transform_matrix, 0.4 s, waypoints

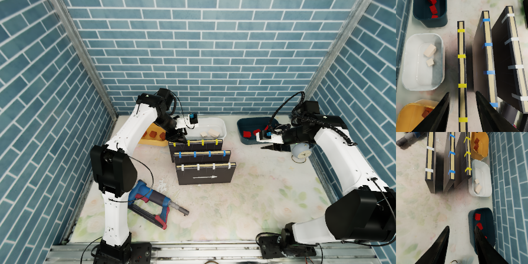R 332 -247 237, 36 55 -75, 90 -2 43, 44. L 397 71 200, 1 -55 -84, -100 -1 -1, 45. Camera -74 39 800, 64 -3 -77, -5 -100 1
right matrix: -0.224 0.905 0.362 0.332 0.832 -0.016 0.554 -0.247 0.507 0.425 -0.750 0.237; gripper: 0.044
left matrix: 0.003 -1.000 0.011 0.397 -0.836 -0.008 -0.549 0.071 0.549 -0.008 -0.836 0.200; gripper: 0.045

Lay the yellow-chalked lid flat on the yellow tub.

right matrix: -0.223 0.905 0.363 0.332 0.832 -0.017 0.554 -0.247 0.507 0.426 -0.749 0.237
left matrix: -0.012 -1.000 0.021 0.402 -0.831 -0.002 -0.557 0.028 0.556 -0.024 -0.831 0.142; gripper: 0.044
